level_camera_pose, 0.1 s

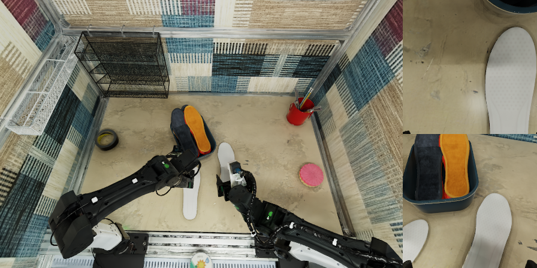R 98 750 250, -26 47 84, 96 0 29, 85. L -103 792 248, -2 96 26, 100 4 -6, 92. Camera 910, -1 87 49, 100 1 0
R525687313474547584596500529085 L474698312498596526600504494092

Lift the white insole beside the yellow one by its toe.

R528688309479547586597499524086 L480696313500596530600501495092
